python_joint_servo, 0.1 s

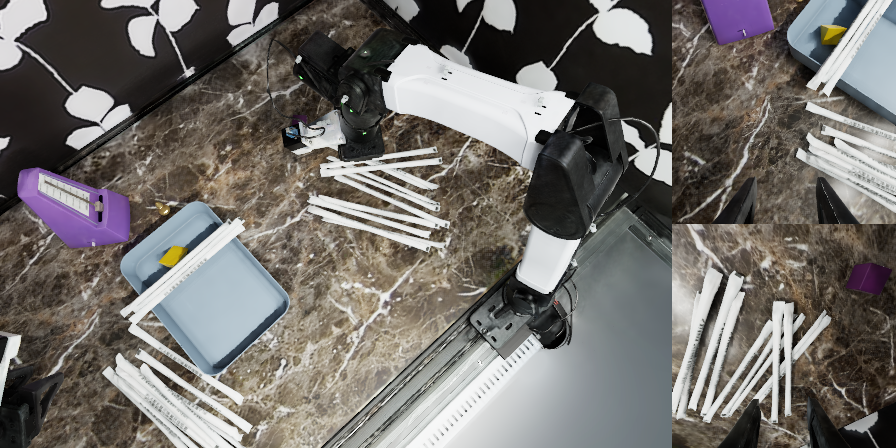R joints 12 108 92 -67 5 -47, 377 -237 119, 11 -5 -99, 85 -52 12, 37. L joints 20 102 83 -58 32 67, 384 345 141, 34 -45 -82, -78 -62 1, 43. Camera 138 13 781, 22 -20 -96, -65 -76 0
right.servo_j([0.215, 1.887, 1.603, -1.178, 0.080, -0.821])
right.gripper.move(0.037)
left.servo_j([0.356, 1.788, 1.451, -1.010, 0.551, 1.165])
left.gripper.move(0.043)

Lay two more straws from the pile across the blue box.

right.servo_j([0.152, 1.904, 1.611, -1.247, 0.025, -0.883])
